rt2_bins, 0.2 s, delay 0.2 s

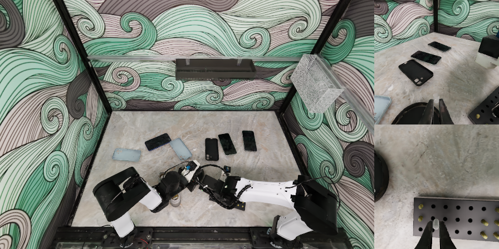R 179 -92 52, 40 -6 -91, -26 -96 -5, 10. L 255 4 116, 63 -74 -21, -76 -65 -2, 9. Camera -135 62 908, 64 0 -77, 0 -100 0

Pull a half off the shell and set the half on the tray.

0 128 128 125 126 129 129 234 128 128 128 128 128 128 236
